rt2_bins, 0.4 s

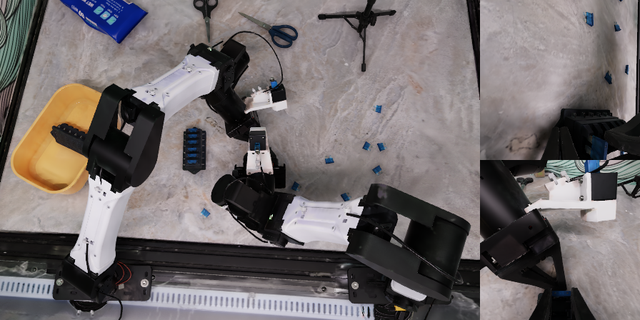R 281 -24 56, 91 -2 -40, 0 -100 7, 17. L 311 -22 18, -42 -56 -71, -81 -13 58, 0. Camera -2 -5 845, 31 3 -95, 1 -100 -3

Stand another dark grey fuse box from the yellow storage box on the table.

0 128 128 128 128 129 128 248 128 128 128 128 128 128 254
